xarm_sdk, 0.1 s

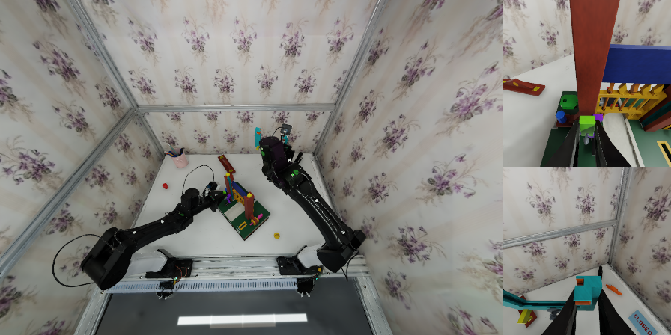R 363 -211 450, 91 -38 -19, -39 -92 -5, 22. L 305 66 161, 62 -72 -32, -75 -66 3, 16. Camera -128 -71 883, 65 -1 -76, -2 -100 0
right.set_servo_cartesian([363.0, -210.7, 450.2, -163.8, -78.9, -39.0])
right.set_gripper_position(218)
left.set_servo_cartesian([304.8, 66.1, 160.6, 174.6, -71.2, -43.7])
left.set_gripper_position(162)

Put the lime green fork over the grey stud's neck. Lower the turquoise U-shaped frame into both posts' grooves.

right.set_servo_cartesian([364.2, -210.8, 451.3, -158.3, -78.8, -44.8])
right.set_gripper_position(0)
left.set_servo_cartesian([305.8, 66.9, 164.2, 177.0, -74.1, -46.0])
left.set_gripper_position(0)
